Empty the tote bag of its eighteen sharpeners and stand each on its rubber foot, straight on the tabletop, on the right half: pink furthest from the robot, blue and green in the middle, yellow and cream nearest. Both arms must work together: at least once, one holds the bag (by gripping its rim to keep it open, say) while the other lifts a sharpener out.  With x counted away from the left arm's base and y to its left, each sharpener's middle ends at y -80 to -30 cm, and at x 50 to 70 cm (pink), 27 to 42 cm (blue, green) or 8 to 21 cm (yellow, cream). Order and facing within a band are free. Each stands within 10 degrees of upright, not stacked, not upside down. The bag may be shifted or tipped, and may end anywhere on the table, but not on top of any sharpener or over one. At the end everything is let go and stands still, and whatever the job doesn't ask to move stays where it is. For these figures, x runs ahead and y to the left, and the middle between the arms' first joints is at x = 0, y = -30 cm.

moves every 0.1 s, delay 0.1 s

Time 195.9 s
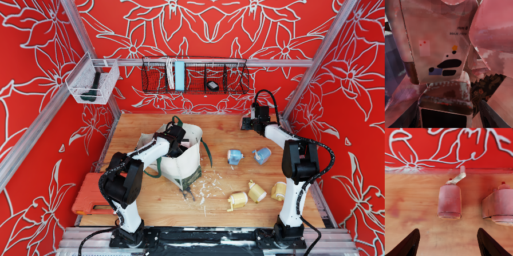C549 R578691428499566575600501501071 L488701362541591507559468574071

L500500500500500500460
L500499500500500500460
L500499501500500500460
L500499501500500500460
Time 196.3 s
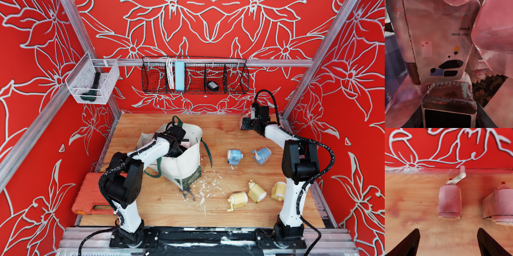C549 R578691428499566575600501501071 L488701362540591507559469574053

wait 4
R495498493499499503510 L493494501
R490496486499498507510 L487489500
R481493475498497512506 L481479503502499499490
R473489464497495516500 L476470505504499499490
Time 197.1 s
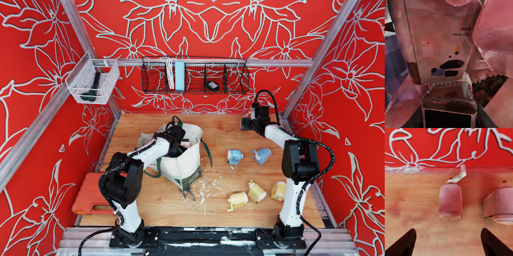C549 R577692427498567575600503500081 L487701361541591506559469575053

R467480460498494519500 L478458513510499499490
R465475459498494521500 L480450519515498499490
R474481469498495517500 L487457520515498499490
R474486468497495517500 L489454523517498498490
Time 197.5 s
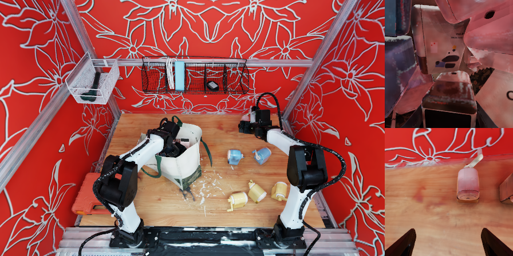C549 R570688417485567573598518504081 L483693363543590509557465575053

R473491463495494517500 L491452524518498497490
R477494465495495515500 L493456520516499497490
R475487465496494516500 L495449519518499496490
R474484463496494517500 L496444518519500495490
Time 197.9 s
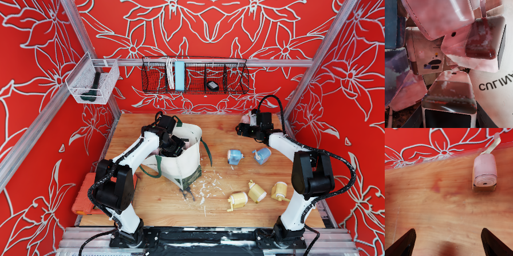C549 R563685409473566570595532506081 L480685369543588520554457572053

R477488465496495515500 L495448516518500495490
R475487464496494515500 L494443516520499495490
R474487462495494516500 L494440514520499495490
R477489464495494514500 L495442514520500495490
